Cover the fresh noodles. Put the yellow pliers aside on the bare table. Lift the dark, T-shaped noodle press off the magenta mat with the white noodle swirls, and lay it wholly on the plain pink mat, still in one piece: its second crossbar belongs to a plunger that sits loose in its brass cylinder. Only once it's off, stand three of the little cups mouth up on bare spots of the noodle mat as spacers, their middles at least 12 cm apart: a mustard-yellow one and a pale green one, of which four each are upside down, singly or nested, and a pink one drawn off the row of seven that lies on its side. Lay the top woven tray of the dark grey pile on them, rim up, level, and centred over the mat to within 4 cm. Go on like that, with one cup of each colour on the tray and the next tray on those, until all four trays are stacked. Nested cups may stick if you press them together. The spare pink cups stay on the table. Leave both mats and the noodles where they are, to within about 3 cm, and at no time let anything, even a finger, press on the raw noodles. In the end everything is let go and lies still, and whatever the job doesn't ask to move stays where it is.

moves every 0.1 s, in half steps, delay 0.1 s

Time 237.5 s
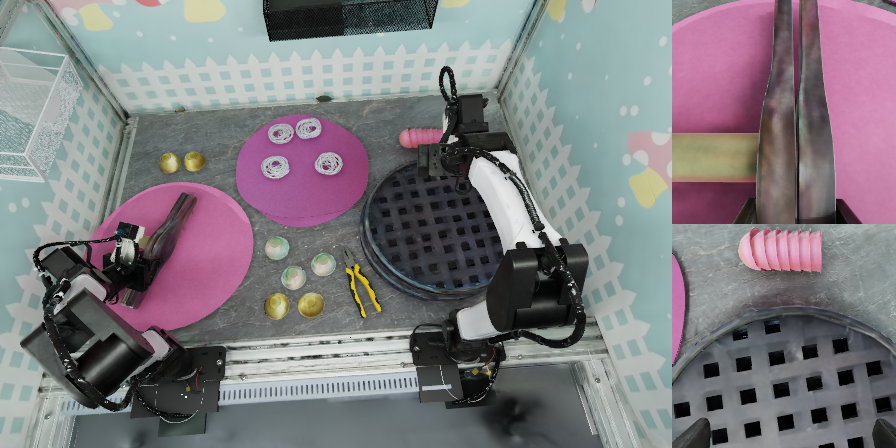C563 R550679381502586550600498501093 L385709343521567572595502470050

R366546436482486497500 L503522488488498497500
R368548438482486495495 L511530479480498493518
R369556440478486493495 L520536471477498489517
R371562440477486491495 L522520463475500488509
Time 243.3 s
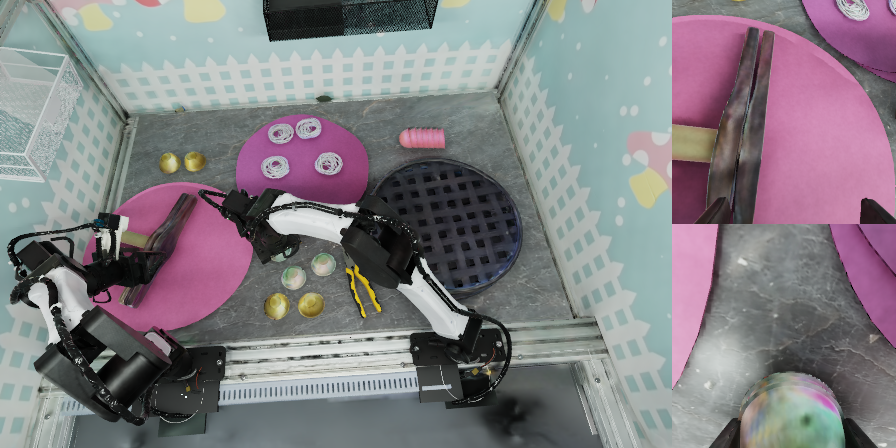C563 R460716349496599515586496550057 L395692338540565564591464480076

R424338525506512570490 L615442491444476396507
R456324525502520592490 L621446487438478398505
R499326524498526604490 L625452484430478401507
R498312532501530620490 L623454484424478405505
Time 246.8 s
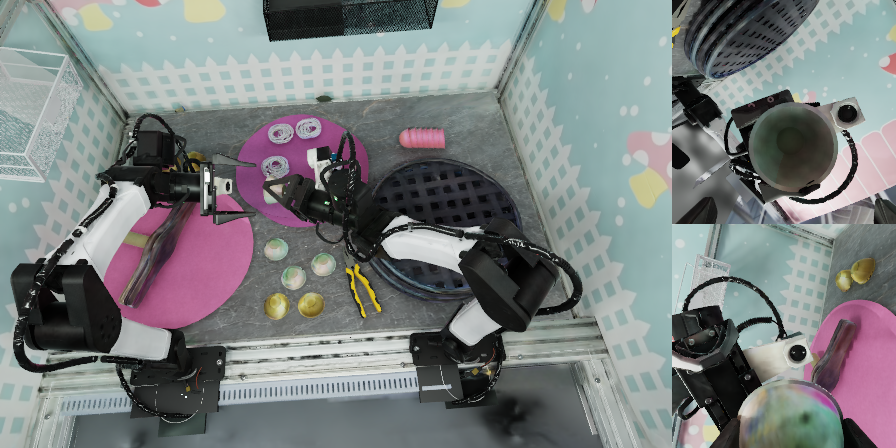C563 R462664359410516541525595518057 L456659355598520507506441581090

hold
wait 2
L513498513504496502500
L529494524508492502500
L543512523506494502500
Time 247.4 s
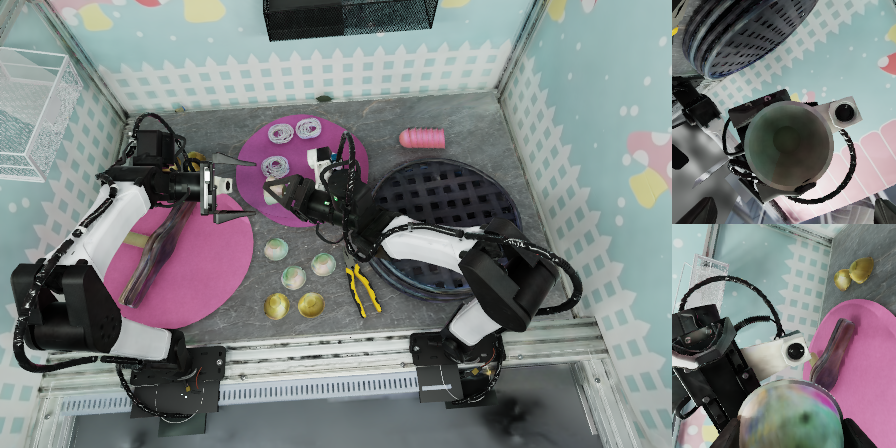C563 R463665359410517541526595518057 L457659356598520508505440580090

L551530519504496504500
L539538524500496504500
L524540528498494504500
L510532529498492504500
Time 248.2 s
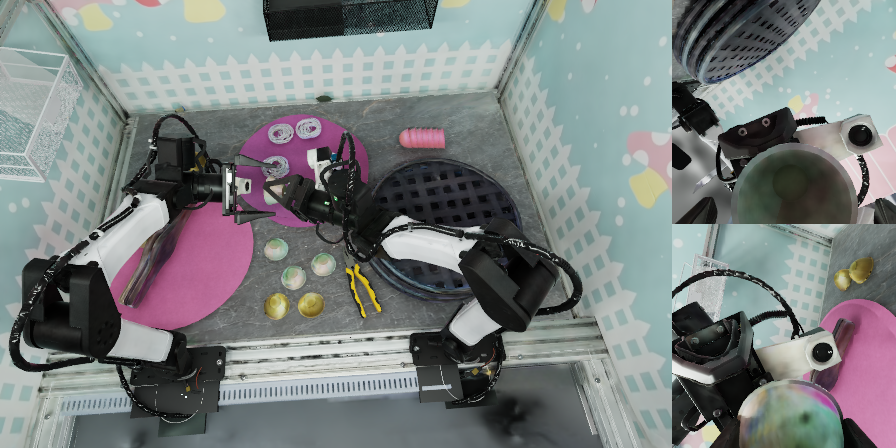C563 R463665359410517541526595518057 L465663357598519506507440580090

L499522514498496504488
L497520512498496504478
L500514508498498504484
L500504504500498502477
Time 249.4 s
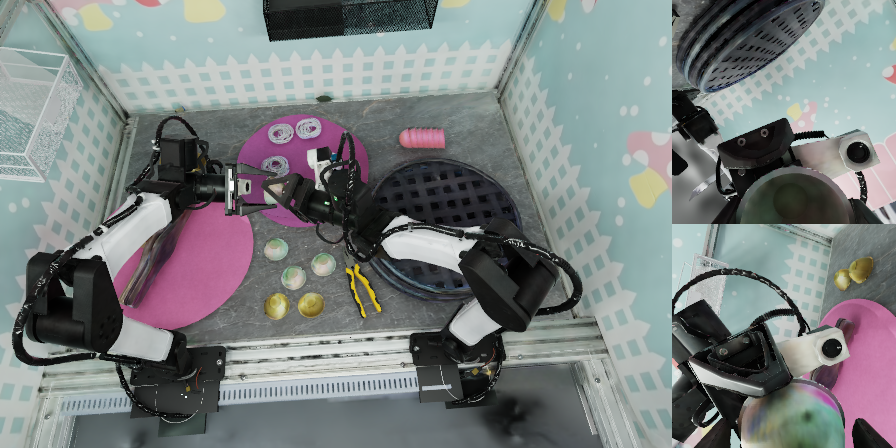C563 R463665359410517541526595518079 L465666359597522509506441581059

R498504498 L499510482500506502490
R519520481495494492500 L479524489503504510490
R538536466491490483500 L458536499507500518490
R581530481491492475494 L431546548524496536490
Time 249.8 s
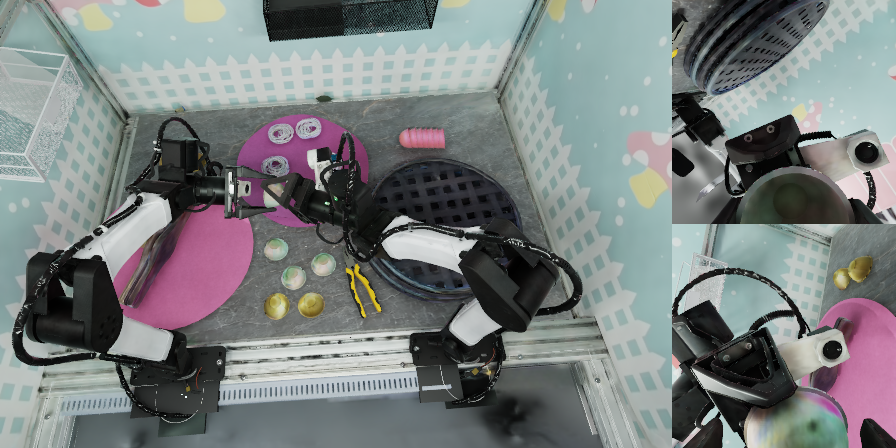C563 R464667357410520539528595516079 L463669358597525508509440579059

R614512503496496470494 L414548591539494550490
R630488544500502468487 L405556616550496567490
R628484564500502466490 L401570618553498579490
R619488578498498468486 L405578616551504589490
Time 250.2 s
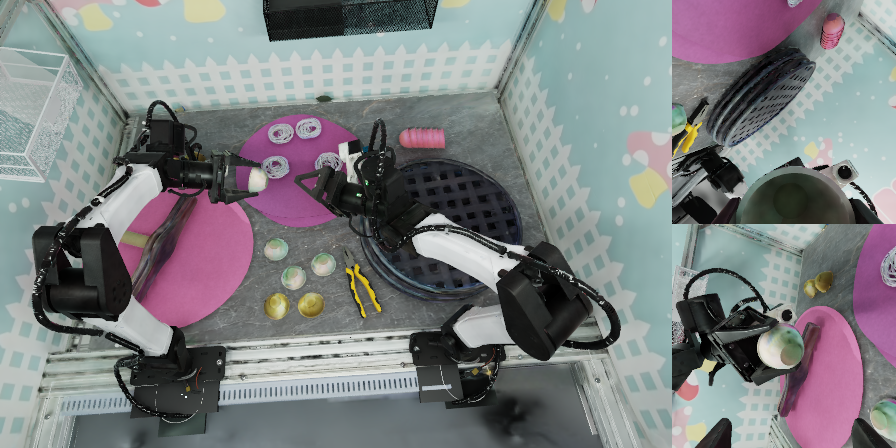C563 R485664366416530545540590514064 L450676376586547521524428565059

R617490577496496470491 L410582621550510597490
R618510571492494473488 L418582623546514601490
R618530567485494477492 L424582622544518605490
R620540566481494481488 L435580612536522606490
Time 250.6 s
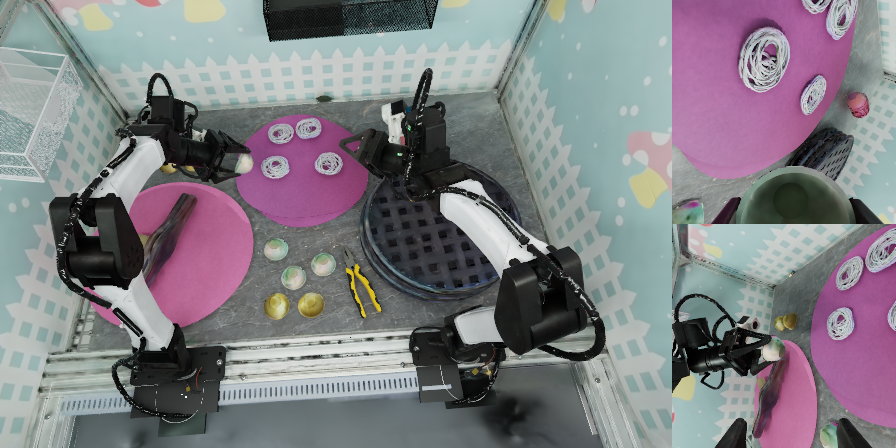C563 R508660384424540551552585511049 L437689397558574533559433546059

R620536568481494483491 L447578605529526608490
R618524573487494487488 L468568600524528606490
R618518575493496492492 L480560597520528601490
R616534573496496496492 L497548588515526589490
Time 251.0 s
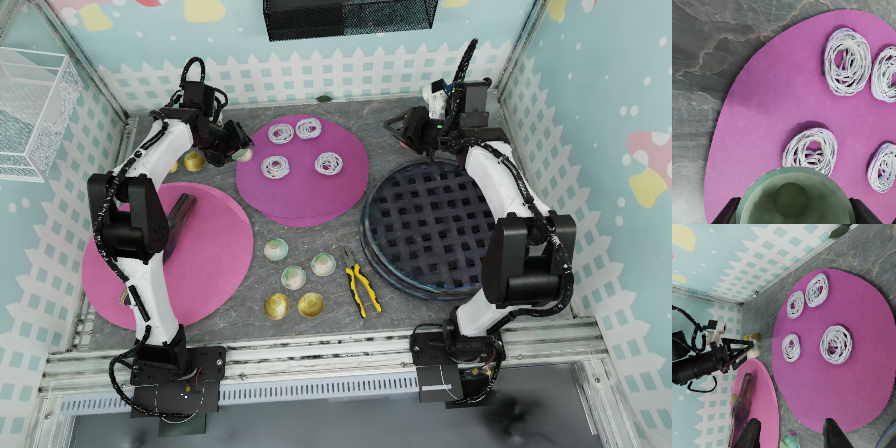C563 R531663401431549553559580504033 L436700414523589539590465526059

R612552571496498498500 L505540576513524579490
R604580561494498502500 L501530556508516559490
R599600552492498505500 L498520538505510544490
R593610546492498507500 L489508519502504528490
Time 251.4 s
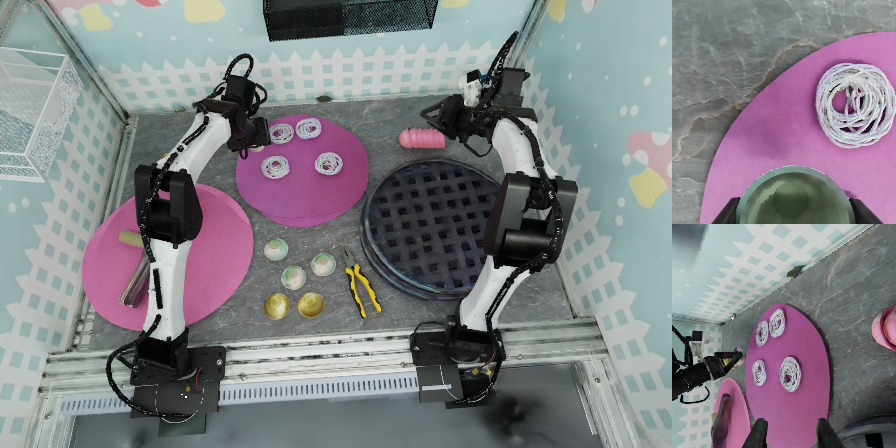C563 R552675414434551555561579498029 L441707425502590544599492512059

R593610546491500509500 L483500511501500518490
R585598545495500510500 L480498503499498512490
R576584543497500510500 L484498503500498508490
R554558531500498508500 L488500503500498506490
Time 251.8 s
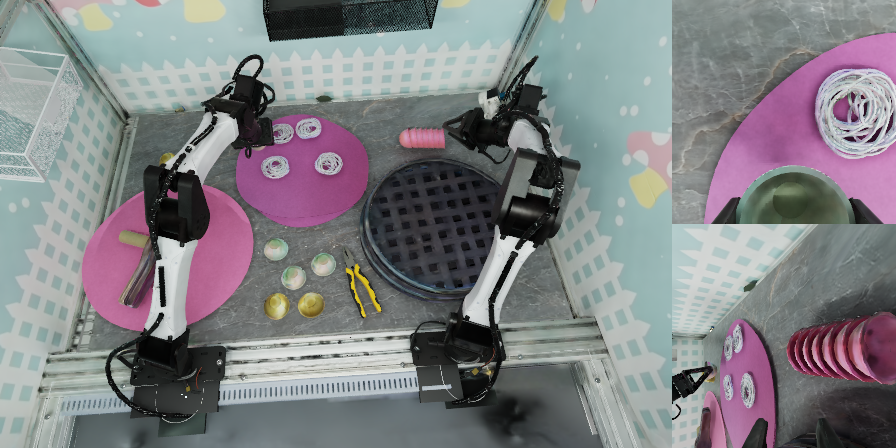C563 R569694422436553555558581491029 L441707426498589545599497510059

R535540524502498508500 L488500503500498506490
R511516509502496508500 L490502503
R498504502502494508500 L492504502
R492498500502494506500 L494504500
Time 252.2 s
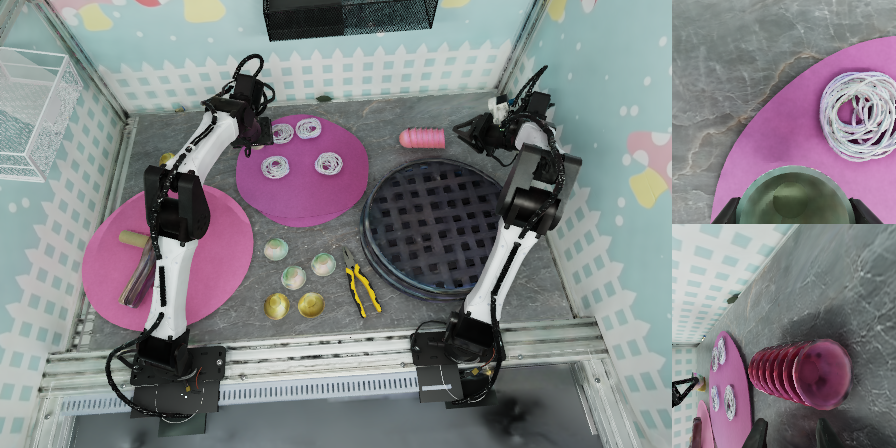C563 R574699425436552556558581490029 L440707426495589545599500511059

R492500500500494506500 L496502500
R492504498498494506500
R492504498498496508500
R492508494496496508500
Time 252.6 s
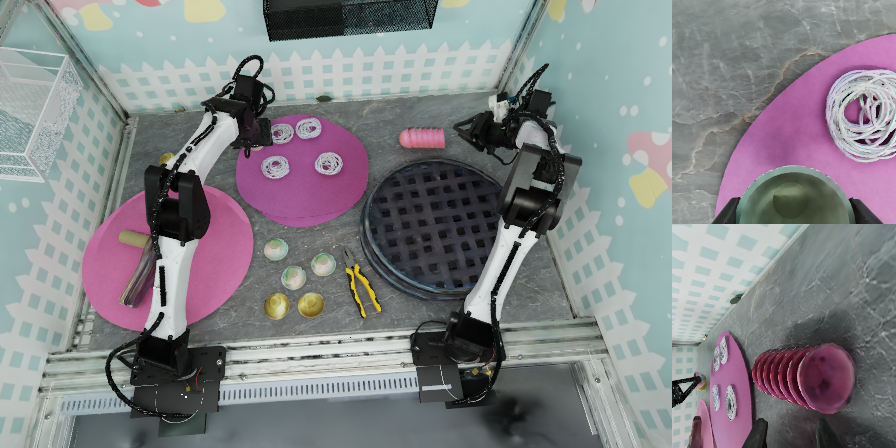C563 R574698426435551556558581492029 L439707426495589544599500511059

R492508494496498506500
R494506494
hold
hold
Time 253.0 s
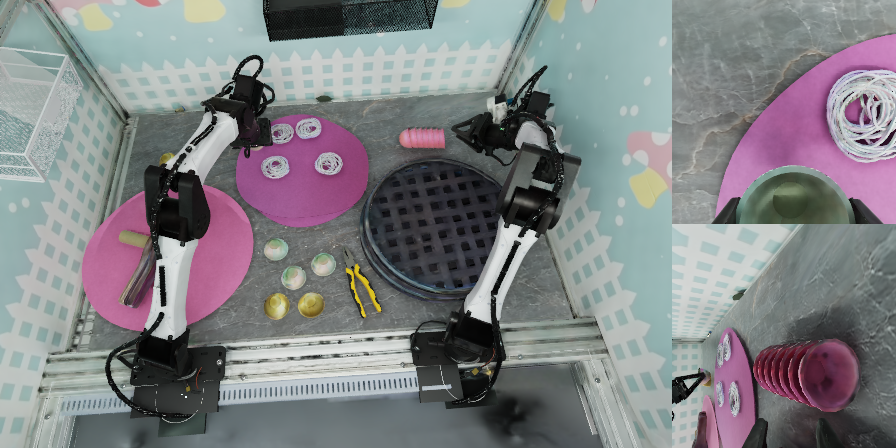C563 R574699425433550555556583492029 L439707426495589544599500511059

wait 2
R494516498480502503500 L502510502504500498490
R486532497458504505500 L504524504508502497490
R482534529460504504500 L502528502506502496490
R479534553466504498500 L504510502506502496490
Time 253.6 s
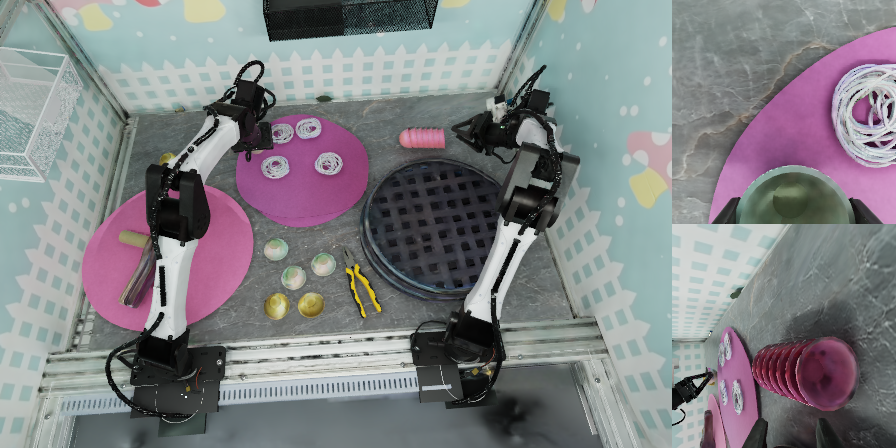C563 R574701427433554551554583483029 L439714425494590543599501511059

R469534540476502497500 L505490508508502495490
R467532518480500497500 L502496500
R480524497484502499500 L502496494
R496514500490504497500 L502494492
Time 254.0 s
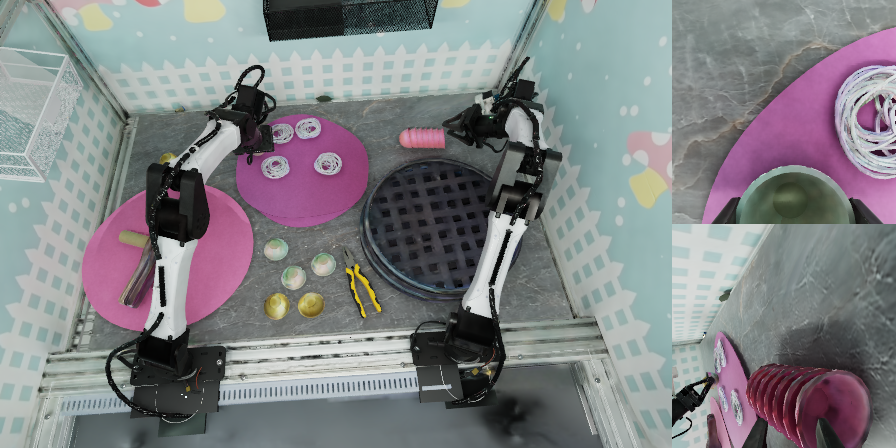C563 R569705432431557544554581478029 L439714427495588547599500511059

R504508502494506496500 L502494492498502498514
R504506504494504496500 L502494492498502498506
R504506504496504496487 L500494492498502498517
R504506506496504496487 L500494492498502498511
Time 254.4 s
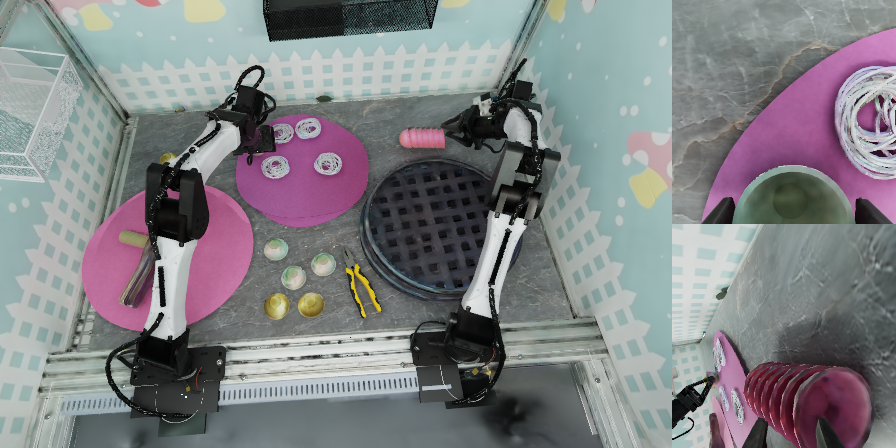C563 R569705432432558544553581476023 L439714427495588547599499511070

R500508506498504496488 L499496488496500498508
R498508508498502496494 L499494484494500500500
R492508507 L495472480494496500500
R488510507 L493452476494492502500
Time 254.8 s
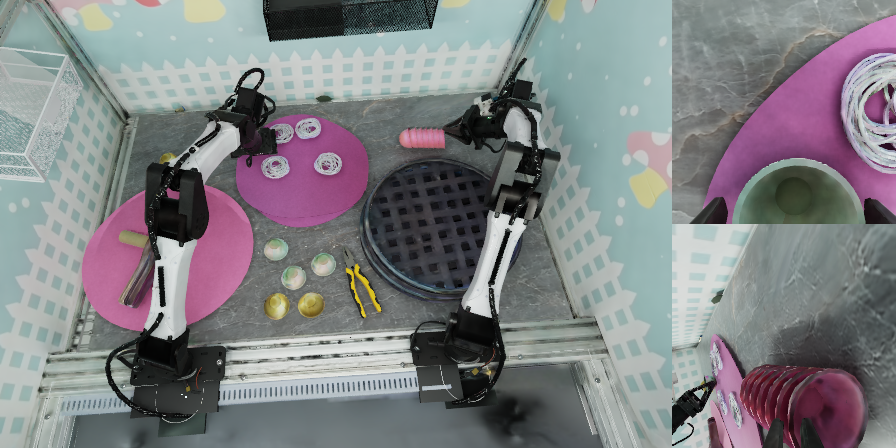C563 R569706432433560544554580474011 L438716424495590544599500511077

R490508507502500498488 L469414486502476500500
R494506508502500500488 L446378501510460499500
R498508504 L395380510518438501500
R498508502 L353404507518420503500
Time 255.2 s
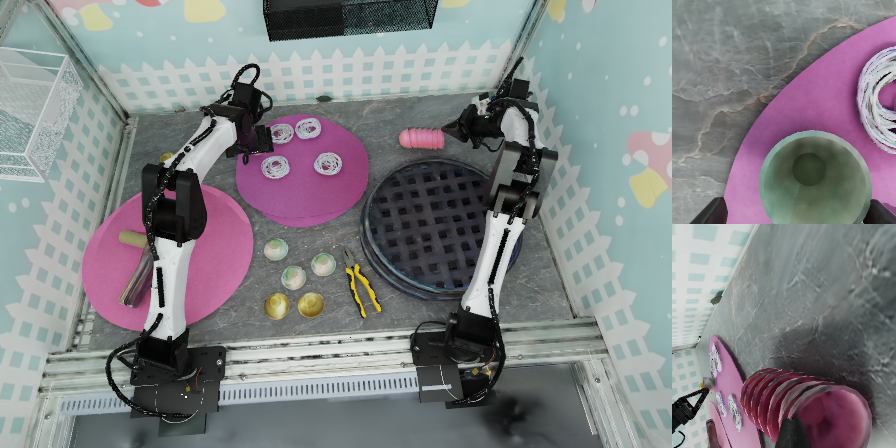C563 R568706433433560544554580474001 L433707423490590542597500523077

R496510496498498500500 L326448493516410505500
R493512492496496500500 L322478489514408507500
R505506486494496502500 L349502479509420509500
R515502481492496503500 L374518468507432508500
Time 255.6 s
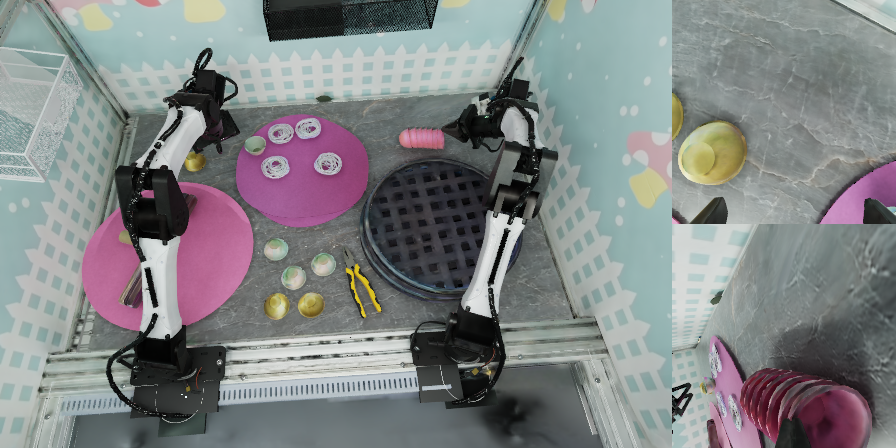C563 R568706433433560544554580474001 L405702423471587539579499562077

R531482486494498502500 L412526469503450508500
R543464493498498502500 L439518476504464506500
R546450499504500500500 L466490496508478506500
R540448502508500498500 L482484501508486504500
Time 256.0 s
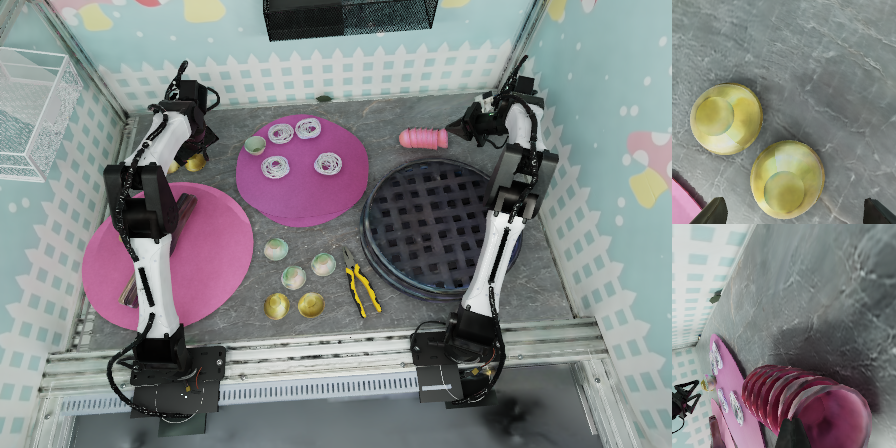C563 R573702434434561544555579473001 L394708418462587530565502576077

R516468493 L490484501508490504500
R502488492 L492484502506492504500
R497502490498496504500 L492484502506494504500
R498500492 L492484502506494506500
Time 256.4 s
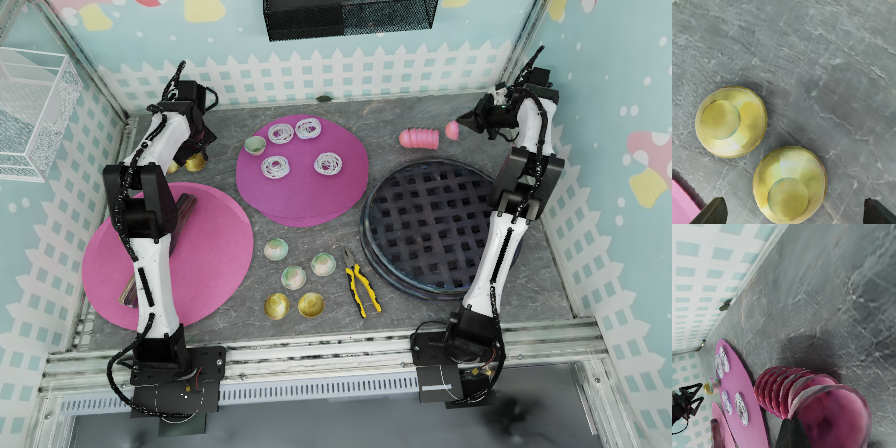C563 R576698434435561545555579474001 L394708418462587531564501577077

R498498494 L494484502504496504500
R498494496 L496486500
R496492498 L500488500
R496492500 L502490500
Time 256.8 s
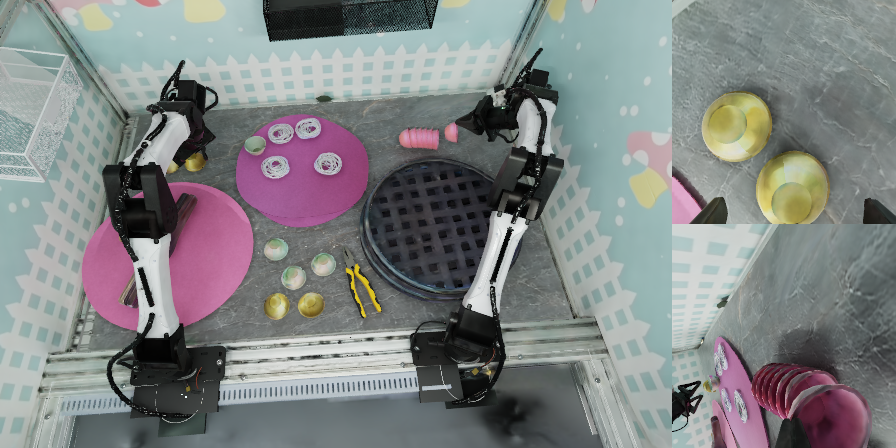C563 R576699433434561544555579473001 L393708418459586531562501578077

R498494500 L502494500
R500496500
hold
hold
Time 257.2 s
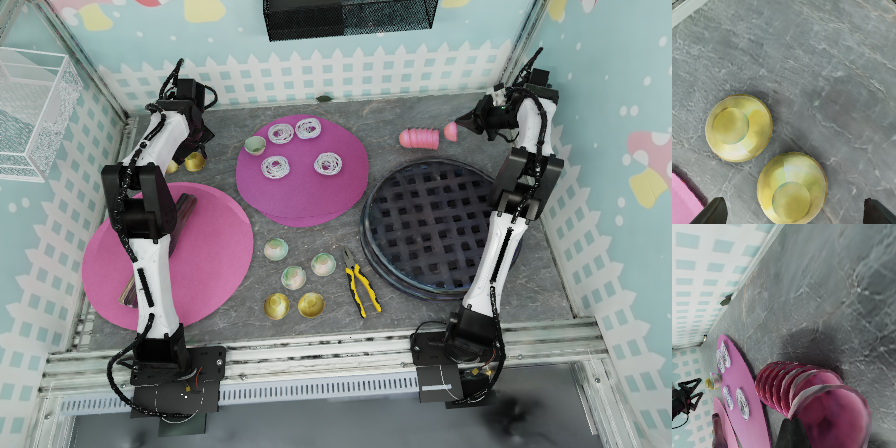C563 R575698433433560544555580475001 L393706418459586532562501578077

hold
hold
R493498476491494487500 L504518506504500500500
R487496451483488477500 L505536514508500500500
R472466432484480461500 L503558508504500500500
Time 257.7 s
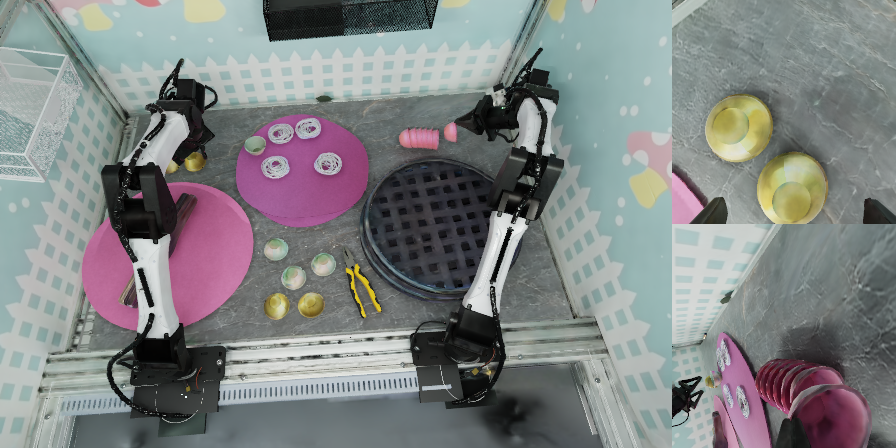C563 R575698431433562541557578474001 L393708418459586532562501578078

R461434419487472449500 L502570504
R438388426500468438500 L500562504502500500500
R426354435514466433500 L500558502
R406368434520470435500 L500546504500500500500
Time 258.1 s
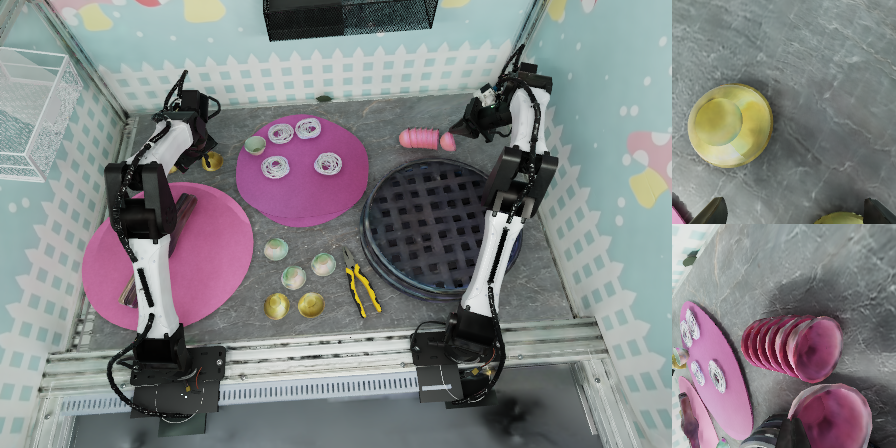C563 R566691422444578528576562481001 L393715418459585532562500578078

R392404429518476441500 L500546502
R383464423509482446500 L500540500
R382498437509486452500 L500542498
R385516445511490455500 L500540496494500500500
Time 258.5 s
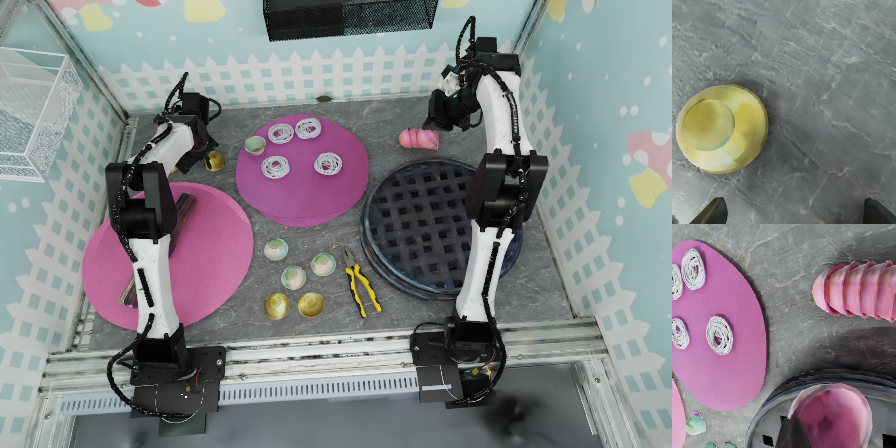C563 R542681408458588522591543500001 L393716418459585534562499578078

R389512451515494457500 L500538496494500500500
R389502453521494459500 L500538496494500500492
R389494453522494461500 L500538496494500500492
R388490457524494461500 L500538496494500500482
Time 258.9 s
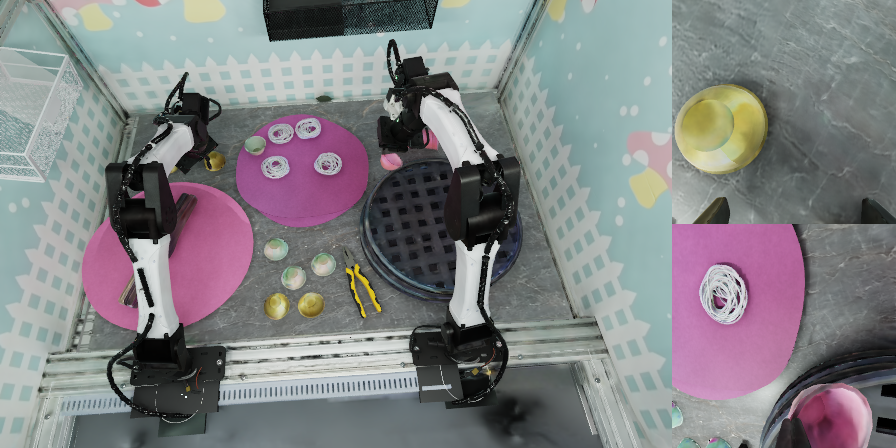C563 R518687396473595518596525514001 L393716419459585534562499578071

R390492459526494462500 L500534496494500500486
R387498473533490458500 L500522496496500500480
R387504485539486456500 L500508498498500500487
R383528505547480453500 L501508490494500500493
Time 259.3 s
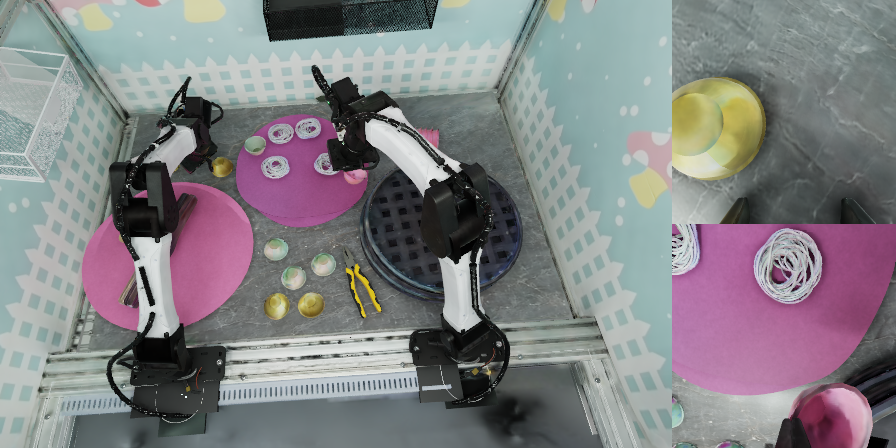C563 R494688386486596524595506531001 L393719419459585533562500579045

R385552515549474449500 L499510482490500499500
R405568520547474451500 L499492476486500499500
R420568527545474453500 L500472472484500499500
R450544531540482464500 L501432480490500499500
